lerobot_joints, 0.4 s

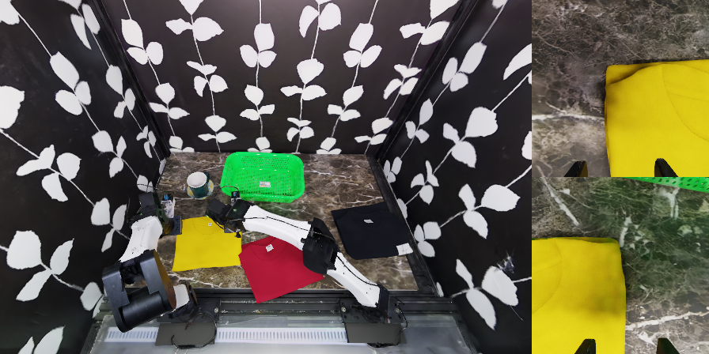R joints 66 143 133 -65 24 54, 293 154 85, 47 3 -88, 11 -99 2, 41. L joints 24 76 44 -36 7 17, 269 406 87, 39 5 -92, 11 -99 -1, 44. Camera -122 58 880, 63 -1 -77, 0 -100 1
{"right_j1.pos": 65.9, "right_j2.pos": 143.4, "right_j3.pos": 133.3, "right_j4.pos": -65.2, "right_j5.pos": 23.7, "right_j6.pos": 54.2, "right_grip.pos": 45, "left_j1.pos": 24.2, "left_j2.pos": 75.7, "left_j3.pos": 44.3, "left_j4.pos": -36.2, "left_j5.pos": 6.8, "left_j6.pos": 17.2, "left_grip.pos": 47}

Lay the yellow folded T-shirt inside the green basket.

{"right_j1.pos": 63.9, "right_j2.pos": 149.7, "right_j3.pos": 135.3, "right_j4.pos": -59.7, "right_j5.pos": 22.6, "right_j6.pos": 51.4, "right_grip.pos": 46, "left_j1.pos": 23.9, "left_j2.pos": 86.8, "left_j3.pos": 42.6, "left_j4.pos": -23.2, "left_j5.pos": 6.8, "left_j6.pos": 17.3, "left_grip.pos": 47}
